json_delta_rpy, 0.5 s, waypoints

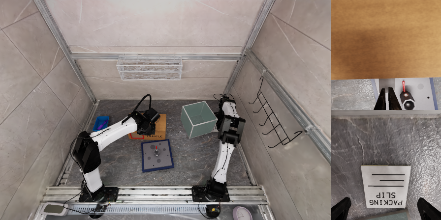R 455 -461 41, 1 -9 -100, -100 2 -1, 94. L 325 53 155, 36 -1 -93, -4 -100 -1, 5. Camera -131 -48 905, 65 -1 -76, 0 -100 1

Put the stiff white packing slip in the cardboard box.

{"right": {"position": {"x": -1.8, "y": 4.9, "z": -26.3}, "rotation": {"roll": 0.3, "pitch": 0.1, "yaw": -0.7}, "grip": 1.00}, "left": {"position": {"x": 3.2, "y": -0.3, "z": 13.7}, "rotation": {"roll": 0.1, "pitch": -1.2, "yaw": 0.3}, "grip": 0.04}}
